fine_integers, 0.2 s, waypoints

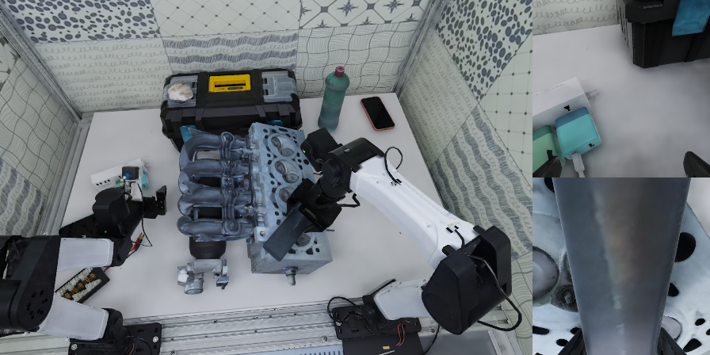R 205 -137 154, -7 40 -91, -68 -69 -25, 50. L 377 259 66, 89 -12 -43, -15 -99 -5, 88. Camera -90 -45 826, 53 -3 -85, -8 -100 -1
20516,-13739,15400,-25774,9960,3026,4992,37730,25853,6645,26173,-2425,16484,8780

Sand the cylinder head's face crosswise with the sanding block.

20248,-14040,15397,-25659,10201,2575,722,37741,25853,6668,26166,-2424,16493,8780
